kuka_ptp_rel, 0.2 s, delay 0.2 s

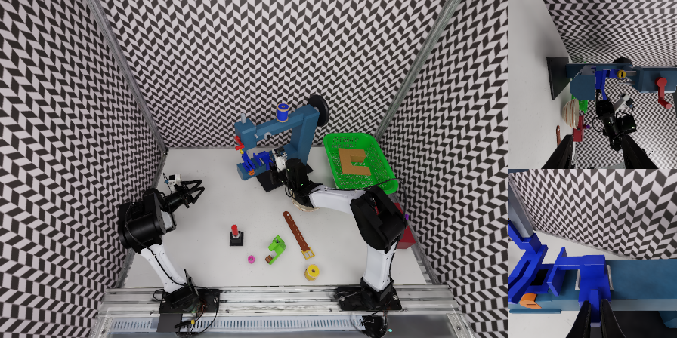R joints 35 111 68 26 7 2, 476 -1 173, 84 44 -31, 46 -89 0, 11. L joints 24 110 36 75 77 -89, 385 298 154, 60 -80 0, -1 0 100, 45. Camera -120 72 884, 63 1 -78, -1 -100 -2

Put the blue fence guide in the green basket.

R: PTP_REL {A1 0.01, A2 0.59, A3 -0.40, A4 2.69, A5 0.01, A6 0.03}
R: GRIP(0.0)
L: GRIP(44.8)
